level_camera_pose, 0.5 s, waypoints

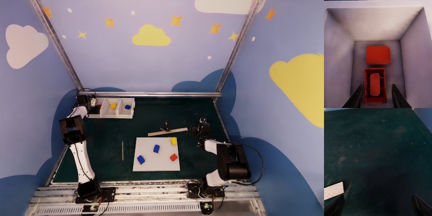R 288 832 537, 13 62 77, 98 2 -18, 97. L -515 854 731, 0 76 65, 100 1 0, 43. Camera 891, 2 74 67, 100 -3 0
R572708384513562577598502482097 L371714433500576565600501500043

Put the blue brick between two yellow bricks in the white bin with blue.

L371696433500577564600501500044
